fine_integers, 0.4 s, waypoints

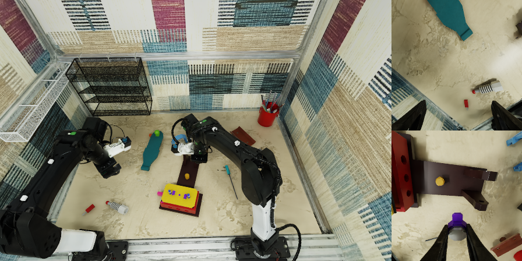R 325 -76 137, 10 9 -99, 99 -12 9, 26. L 278 273 198, 23 0 -97, -77 -61 -18, 88. Camera -122 -65 881, 63 0 -77, -3 -100 -2
32460,-7639,13739,23367,20866,2048,2623,27804,27332,19849,-27162,13303,-3125,8770

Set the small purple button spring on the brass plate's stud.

27744,-4469,16001,20540,23338,2324,0,28224,28196,20743,-26956,12862,-3859,8674
